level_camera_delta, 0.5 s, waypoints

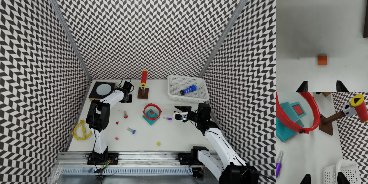R 269 709 397, -64 42 64, 9 -79 61, 37. L -98 814 551, 2 92 38, 100 -1 -4, 41. Camera 881, 0 79 62, 100 0 0

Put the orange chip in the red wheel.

R500500500500500500501 L503553520499497500501
